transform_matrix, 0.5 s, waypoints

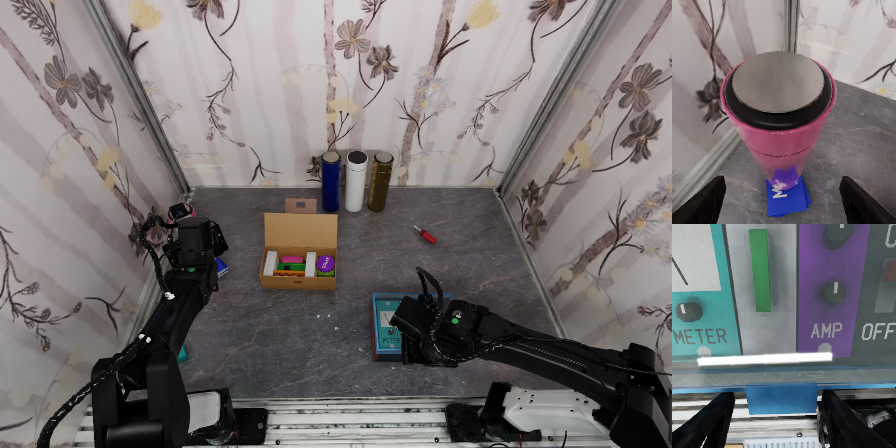R 127 -150 98, 14 -1 -99, -4 -100 0, 68. L 387 405 194, 76 44 -48, 50 -86 -1, 85. Camera -116 62 882, 62 -2 -78, -1 -100 1
right matrix: 0.988 -0.045 0.145 0.127 -0.044 -0.999 -0.009 -0.150 0.145 0.003 -0.989 0.098; gripper: 0.068
left matrix: 0.420 0.503 0.756 0.387 0.237 -0.864 0.444 0.405 0.876 -0.007 -0.482 0.194; gripper: 0.085

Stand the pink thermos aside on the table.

right matrix: 0.987 -0.044 0.155 0.123 -0.043 -0.999 -0.014 -0.154 0.156 0.007 -0.988 0.129
left matrix: 0.420 0.498 0.759 0.387 0.236 -0.867 0.438 0.406 0.876 -0.005 -0.482 0.194
